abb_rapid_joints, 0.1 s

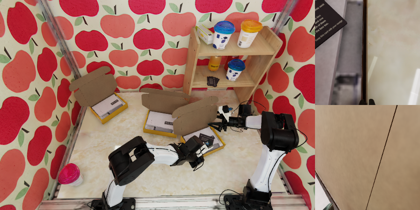R joints -11 118 61 0 -75 -54, 417 -221 88, 33 92 -23, 94 -35 -3, 70. L joints -62 111 61 3 4 5, 216 -124 49, 25 -62 -74, -93 -37 -1, 3. Camera -132 100 888, 64 -1 -77, -3 -100 -1
T_ROB_R: MoveAbsJ [-11.3,118.2,61.1,0.4,-74.6,-54.2], vmax, fine, tool0;
T_ROB_R: g_MoveTo 69.7;
T_ROB_L: MoveAbsJ [-61.6,110.6,60.6,2.5,3.7,5.4], vmax, fine, tool0;
T_ROB_L: g_MoveTo 2.9;

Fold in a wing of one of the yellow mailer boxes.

T_ROB_R: MoveAbsJ [-14.9,114.0,58.8,-12.5,-76.7,-65.9], vmax, fine, tool0;
T_ROB_R: g_MoveTo 70.2;
T_ROB_L: MoveAbsJ [-62.1,111.7,60.7,4.6,4.7,5.9], vmax, fine, tool0;
T_ROB_L: g_MoveTo 0.0;
